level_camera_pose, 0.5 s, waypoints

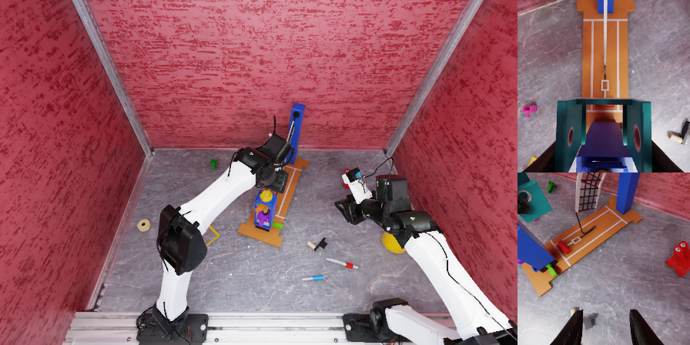R 274 665 435, -35 66 66, 88 -1 47, 41. L 49 676 522, 19 87 47, 93 -1 -36, 64. Camera 893, 1 77 64, 100 -1 0
R569666359465566566588499547041 L512669381519587547593499464064

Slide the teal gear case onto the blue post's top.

R569666359465566566588499547040 L512670379518587546593500464023
